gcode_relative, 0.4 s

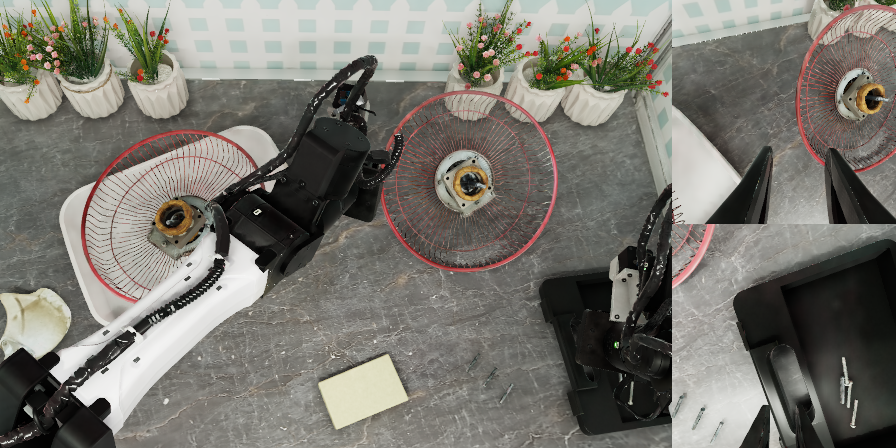R 275 -359 94, 37 -5 -93, -21 -98 -3, 18. L 475 -51 202, 71 -38 -60, -39 -91 12, 32. Camera 72 1 867, 43 -3 -90, -2 -100 2

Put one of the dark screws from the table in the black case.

T1 G91 G1 X-20.1 Y47.2 Z-5.2 A1.6 B4.9 C-10.4 S17.5
T2 G91 G1 X0.0 Y0.0 Z0.0 A0.0 B0.0 C0.0 S33.0
